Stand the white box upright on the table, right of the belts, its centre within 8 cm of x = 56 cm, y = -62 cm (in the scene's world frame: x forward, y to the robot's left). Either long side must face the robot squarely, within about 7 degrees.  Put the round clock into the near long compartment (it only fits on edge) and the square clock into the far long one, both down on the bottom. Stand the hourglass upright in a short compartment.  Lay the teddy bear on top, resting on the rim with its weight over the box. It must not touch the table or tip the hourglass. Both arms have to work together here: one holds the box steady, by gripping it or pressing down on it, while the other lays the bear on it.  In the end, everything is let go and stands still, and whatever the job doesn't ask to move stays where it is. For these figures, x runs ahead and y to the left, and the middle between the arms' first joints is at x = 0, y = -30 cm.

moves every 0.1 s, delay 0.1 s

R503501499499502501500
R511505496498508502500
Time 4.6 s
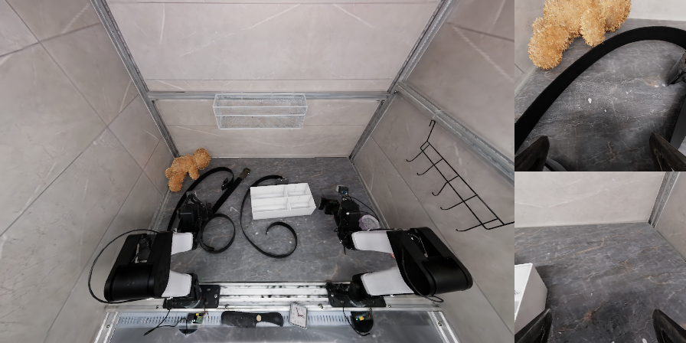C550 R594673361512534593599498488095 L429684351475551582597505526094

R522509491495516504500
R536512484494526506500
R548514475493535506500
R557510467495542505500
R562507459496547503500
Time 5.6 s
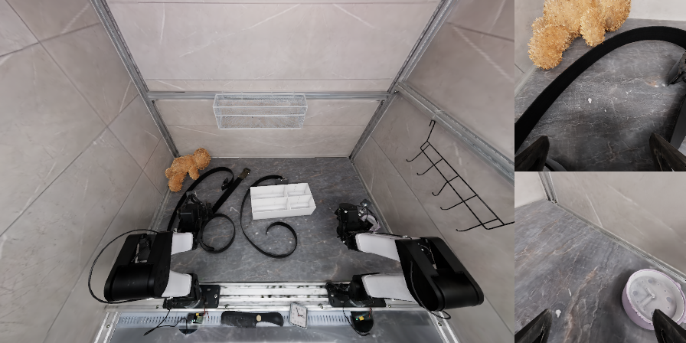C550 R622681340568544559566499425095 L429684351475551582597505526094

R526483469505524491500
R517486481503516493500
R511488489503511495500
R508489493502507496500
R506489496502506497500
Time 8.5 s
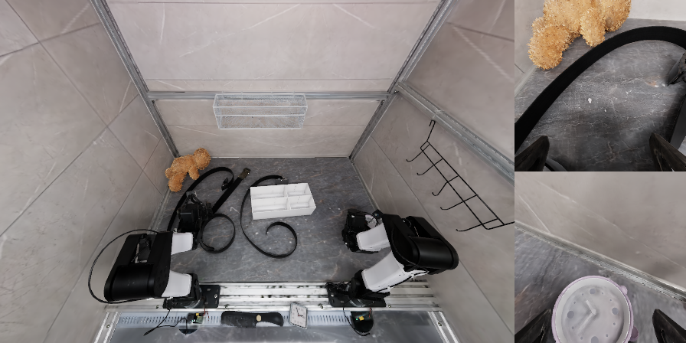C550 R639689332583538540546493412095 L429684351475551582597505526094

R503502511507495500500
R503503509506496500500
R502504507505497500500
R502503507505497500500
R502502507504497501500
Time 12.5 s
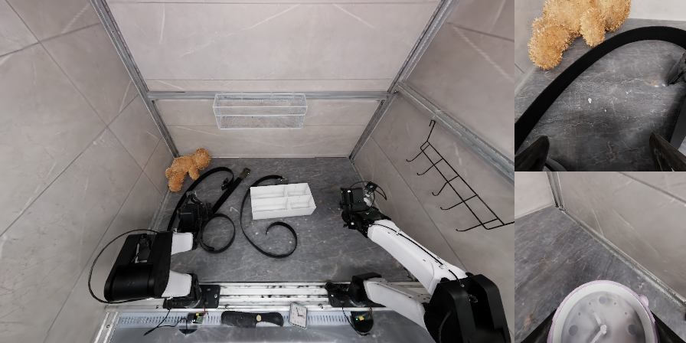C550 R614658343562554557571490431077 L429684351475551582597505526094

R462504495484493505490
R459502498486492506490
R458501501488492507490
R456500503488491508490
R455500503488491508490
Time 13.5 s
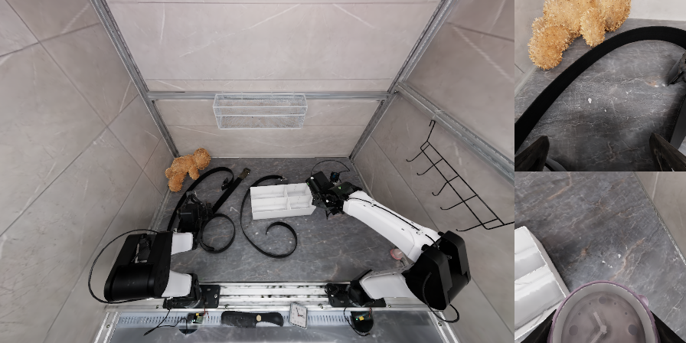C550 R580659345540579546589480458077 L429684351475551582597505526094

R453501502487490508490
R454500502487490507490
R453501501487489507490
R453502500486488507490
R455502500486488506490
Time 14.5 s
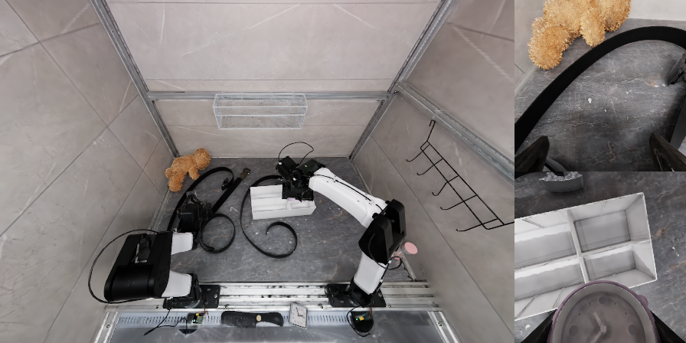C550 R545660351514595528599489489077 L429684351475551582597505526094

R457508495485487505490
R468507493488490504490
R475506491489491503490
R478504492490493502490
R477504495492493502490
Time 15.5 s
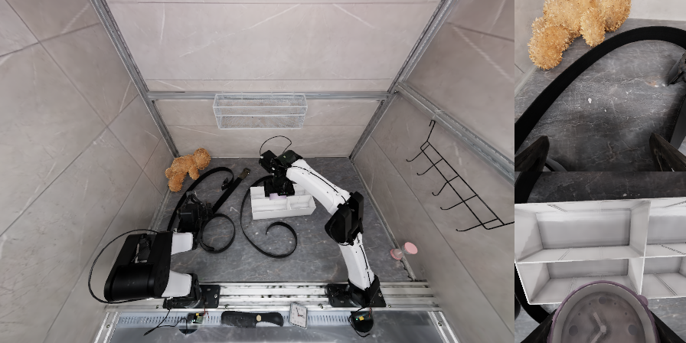C550 R525663353502599511600497507077 L429684351475551582597505526094

R487504494494496501490
R488505494495496501490
R491505493495497500490
R494505492496497500490
R495503493497498500490
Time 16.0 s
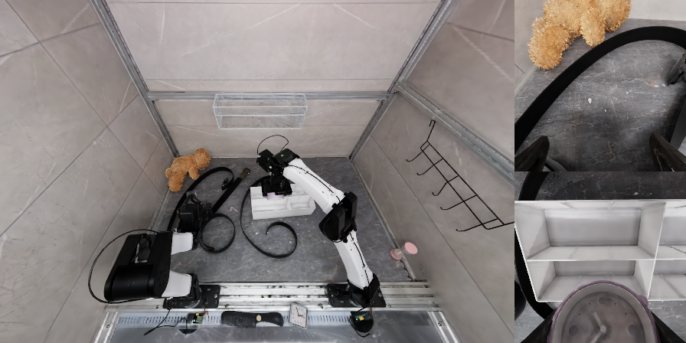C550 R523663353500600508600499510077 L429684351475551582597505526094

R495503494497498500490
R495504494497498500490
R495503494497498500490
R495504495
R497502497
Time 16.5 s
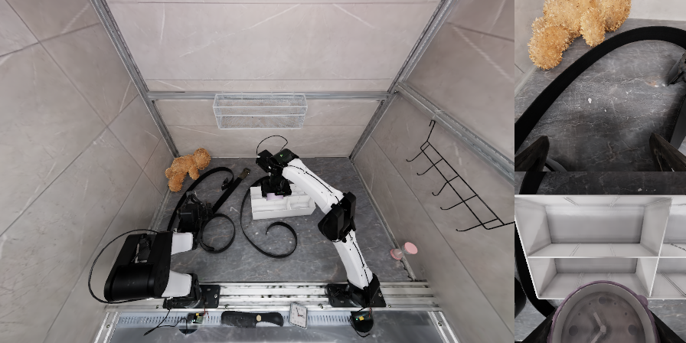C550 R522664352500600506599500511077 L429684351475551582597505526094

R499501499
hold
hold
hold
hold
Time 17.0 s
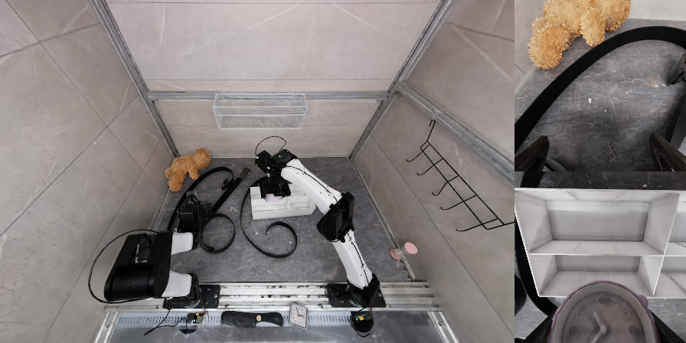C550 R521664351500600505599500512077 L429684351475551582597505526094

R496509499
R492518496
R492531498498501499490
R492536500497501500490
R493535506498502502490
R495537507497502501490
R497531506497502501490
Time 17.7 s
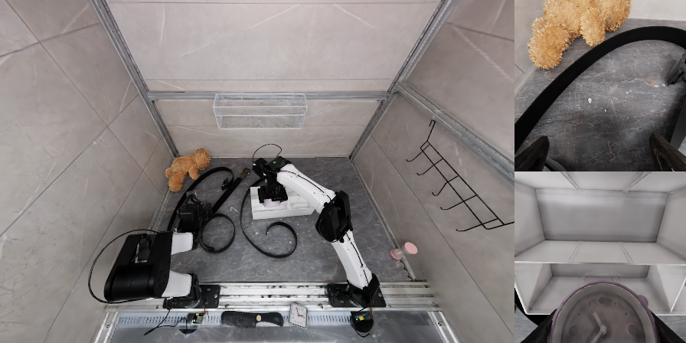C550 R519675350502600501599498513077 L429684351475551582597505526094

R498526506498502501490
R500521505498502501490
R502519505
R503517504
R503516503
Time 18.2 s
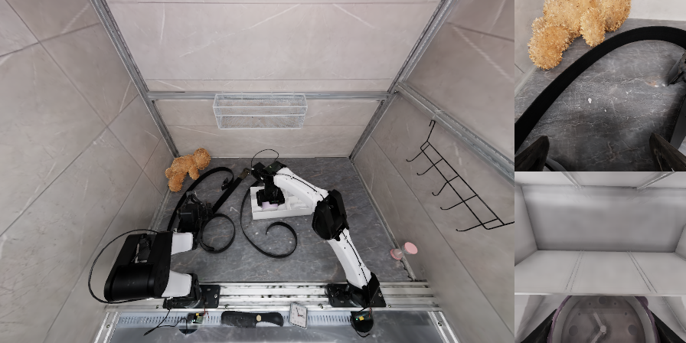C550 R518683351501600498599499513077 L429684351475551582597505526094

R503515503498501500490
R503515503
R503516503
R504516503
R504514503
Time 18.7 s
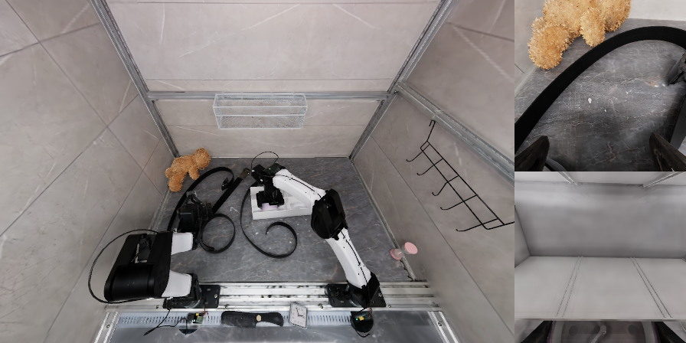C550 R518687351501600497599499513077 L429684351475551582597505526094

R504511502
R504508503
R504507502
R505507502
R505507501
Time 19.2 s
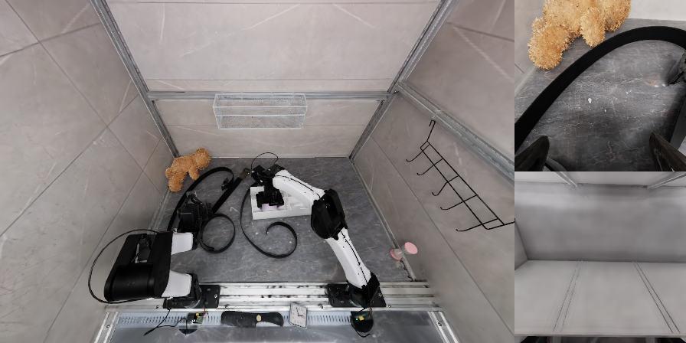C550 R517688352501600497599499513077 L429684351475551582597505526094

R504505501
R502503501
hold
hold
hold
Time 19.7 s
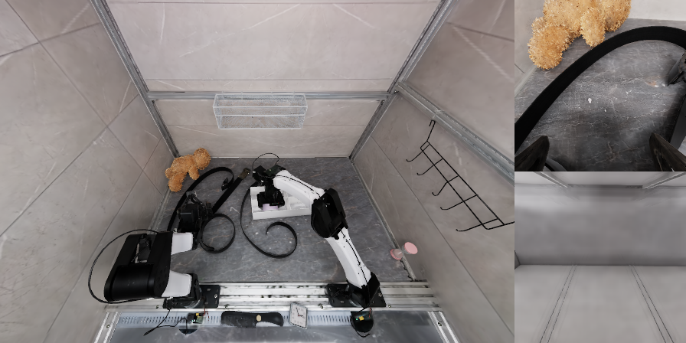C550 R519690352501600496599499512077 L429684351475551582597505526094

hold
hold
R500500499499500499518
R500500499499500500518
R500499499499500500515
R500497500
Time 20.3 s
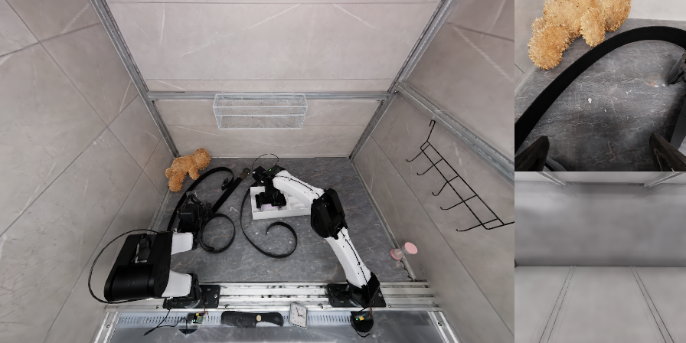C550 R519691352502600495599499512093 L429684351475551582597505526094

R500497500
R500497500
R500478500504500500500
R500459499507500501500
R507448501511500501500
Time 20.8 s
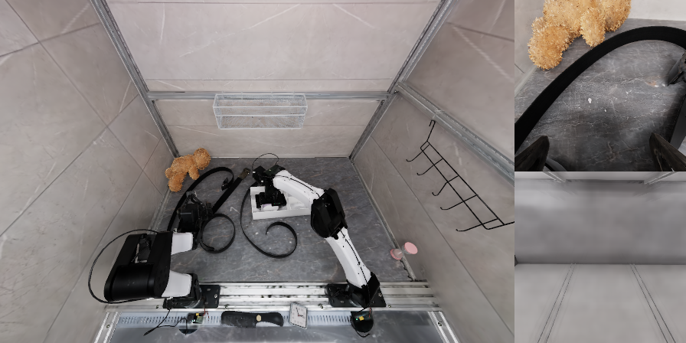C550 R519690351502600495599499512093 L429684351475551582597505526094

R515439504514501502500
R528446508516501502500
R537463510514501501500
R540481514512501500500
R528490517511500500500
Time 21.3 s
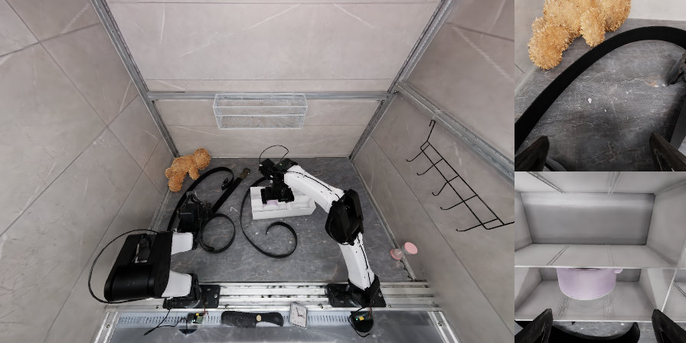C550 R526675351500600504599500511093 L429684351475551582597505526094

R520491516511499501460
R514487514511498502460
R514484512511498503460
R514482512511499503481
R514483512510500502490
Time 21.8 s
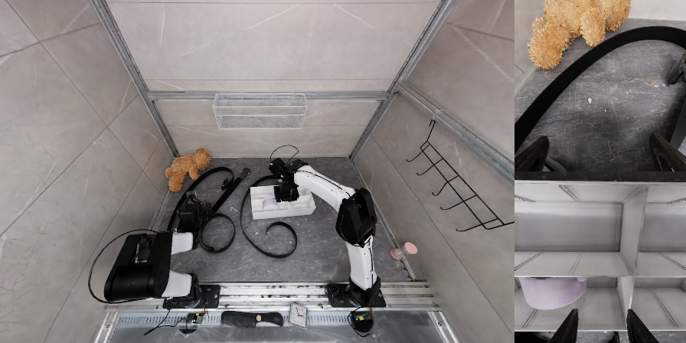C550 R535676354500600508599499512041 L429684351475551582597505526094

R511485511509500501500
R510487510509499501500
R510488508509499501500
R511487508509500501500
R509485509509500501500
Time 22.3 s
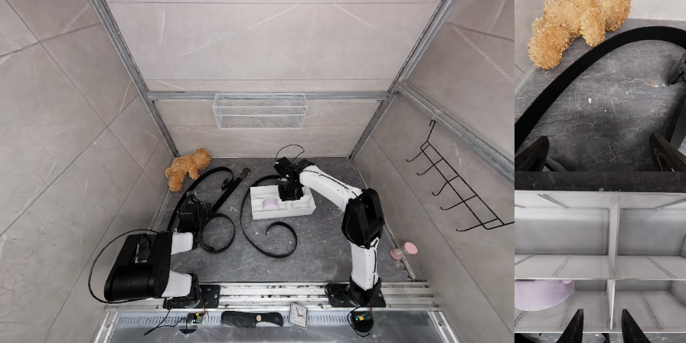C550 R539675355500599511599499512036 L429684351475551582597505526094

R506485509508500501500
R504486507507500501500
R503487505506500501500
R502487505506500501500
R502487505506501501500
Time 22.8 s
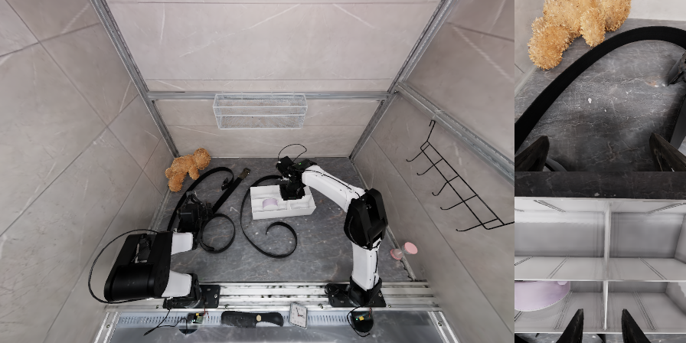C550 R540675356499599513599499512036 L429684351475551582597505526094

R502487505506501501500
R502489504506501501500
R502492504504501501500
R501498502
R500502502
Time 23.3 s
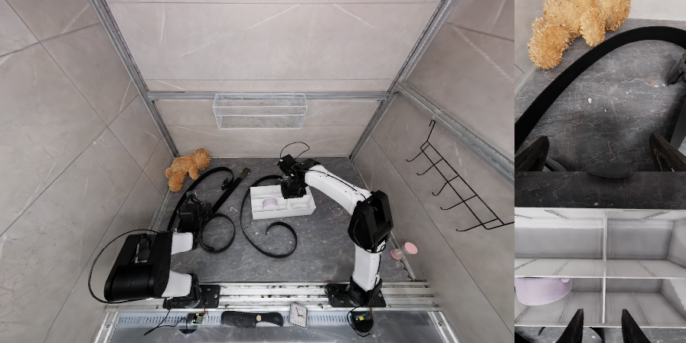C550 R541671357498598518599500512036 L429684351475551582597505526094

R500503500
R500503499
R500503499
hold
hold
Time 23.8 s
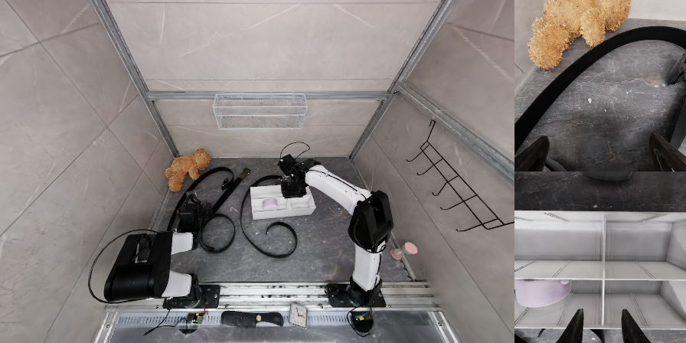C550 R541671358498598519599500512036 L429684351475551582597505526094

R500514500
R500523501
R501529501
R499520503
R498518505
R497517506
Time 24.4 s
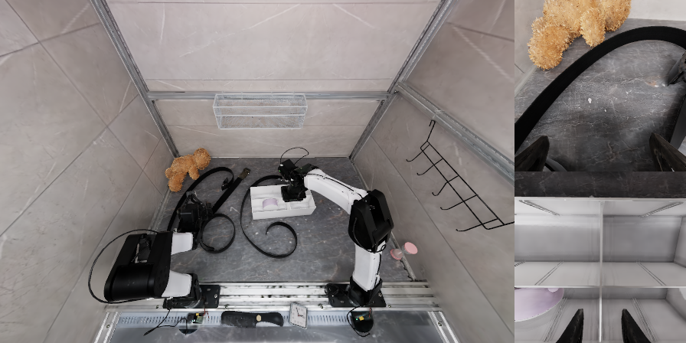C550 R542678357499598518599499511036 L429684351475551582597505526094

R498519504
R499518503
R499519502
R499519502
R499520502
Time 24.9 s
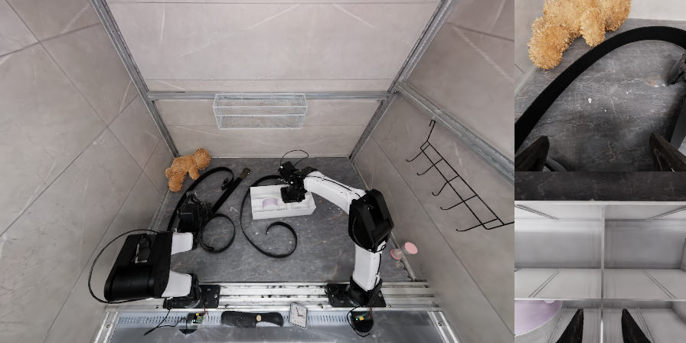C550 R542681358498598520599500511036 L429684351475551582597505526094

R499520501
R500518501
R500515500
R500512500
R500511500
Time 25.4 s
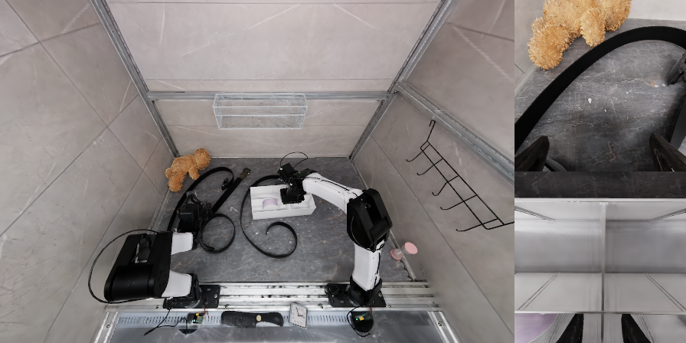C550 R541684358498598520599500511036 L429684351475551582597505526094

R500511499
R500510499
R500509499
R500506499
R500502499
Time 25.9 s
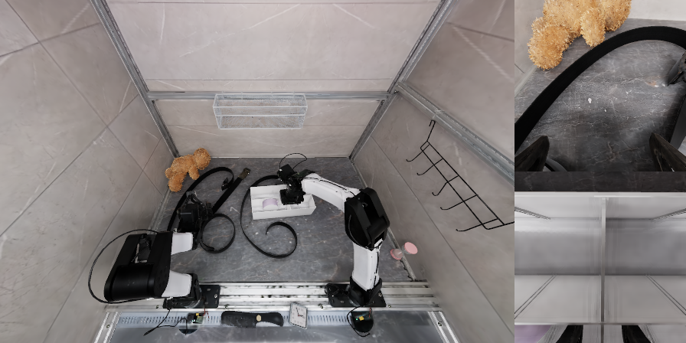C550 R542686358499598519599499511036 L429684351475551582597505526094

hold
hold
R499500499500500500463
R499499500500500500463
R499499500500500500485
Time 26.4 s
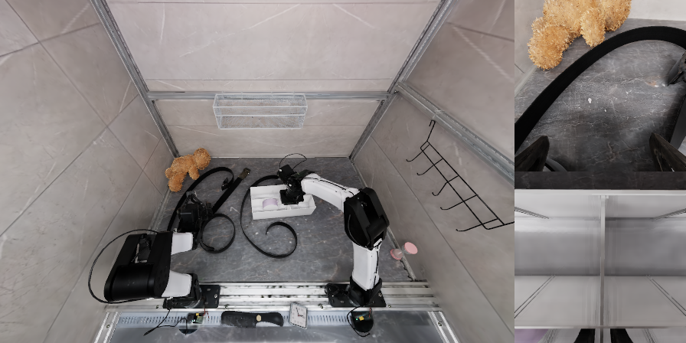C550 R542687358498598518599499511008 L429684351475551582597505526094

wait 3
R500481500
R500462500
R509453505
R517449511502501501498
R529460518504502502498
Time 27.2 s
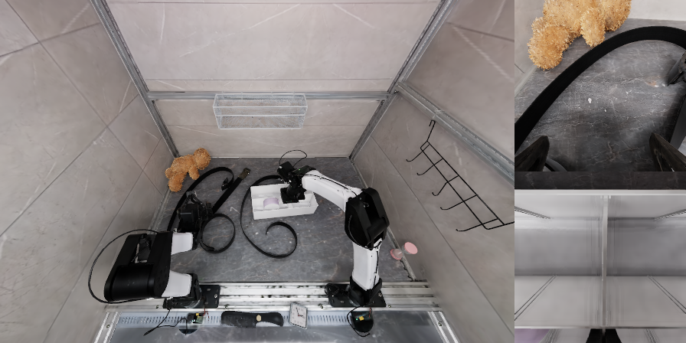C550 R543681358500599515599498511002 L429684351475551582597505526094

R538469519504502502498
R539474520504502503498
R537474521505500503498
R535474522506499504498
R533473524507499504498
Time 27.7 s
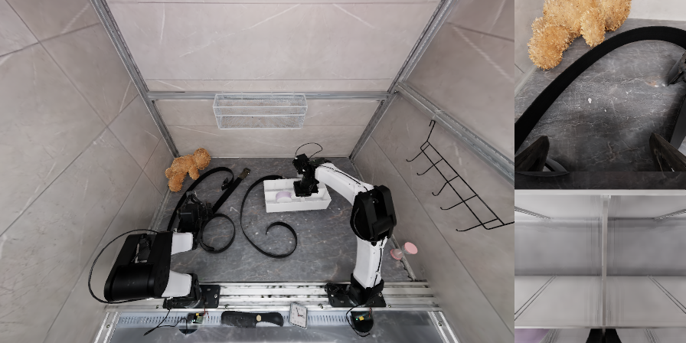C550 R560679364504599512600495506002 L429684351475551582597505526094

R533473525508499505498
R533473527508499505498
R533476527507499504498
R533477528507498504498
R533482527506498504498
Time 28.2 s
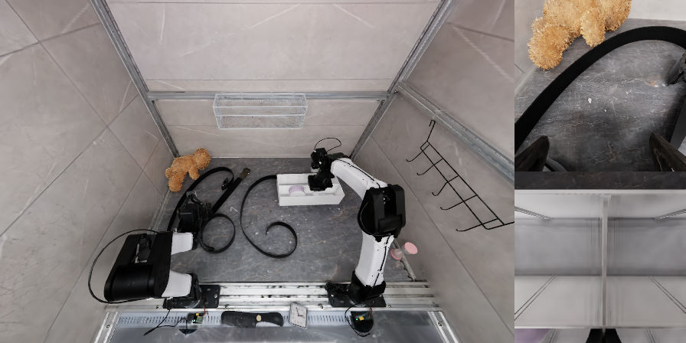C550 R577676371503599514600496503002 L429684351475551582597505526094

R533487525504498503498
R534488524504499503498
R534487525504499503498
R535484525505499503498
R528491523506499503498
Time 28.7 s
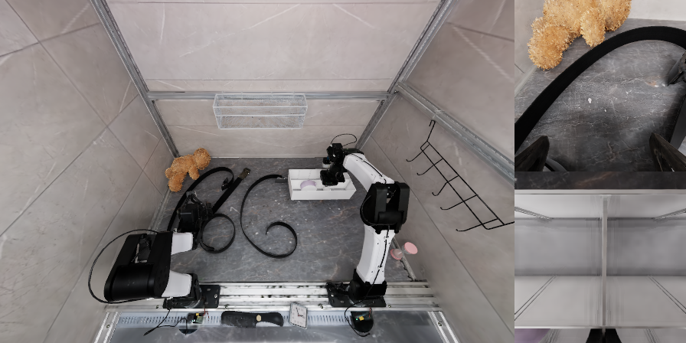C550 R593676379503599513600497501002 L429684351475551582597505526094

R521499519505499503498
R508507513505498503498
R499510512505497503498
R494509512507497504498
R493503511506498504498
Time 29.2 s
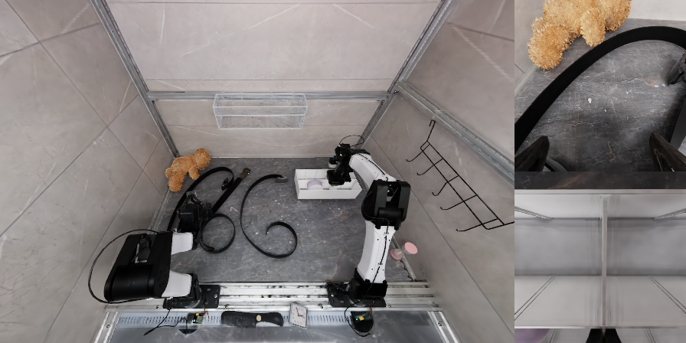C550 R602681382503599513600497500002 L429684351475551582597505526094

R494501512506499503498
R495499512507499503498
R495500511507499503498
R494502509505499503498
R496500508505499502498
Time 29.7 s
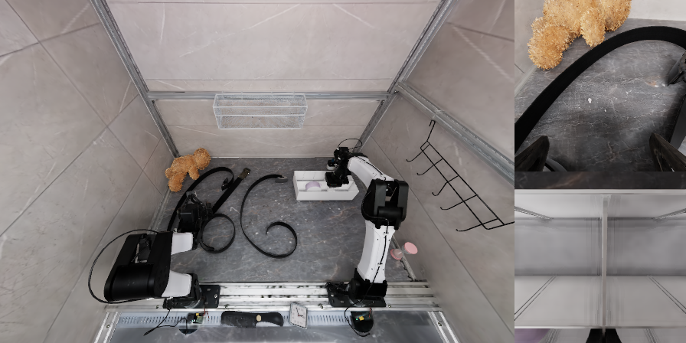C550 R601685383501599515600499501002 L429684351475551582597505526094

R497501507504500501498
R498502506504500501498
R498501504
R498500502
hold
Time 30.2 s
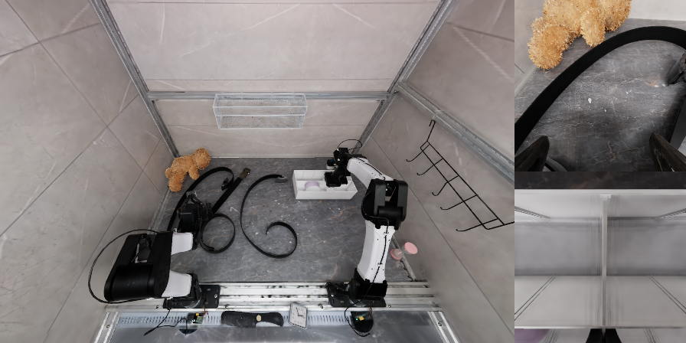C550 R601687385500598518600500501002 L429684351475551582597505526094

hold
hold
hold
hold
hold
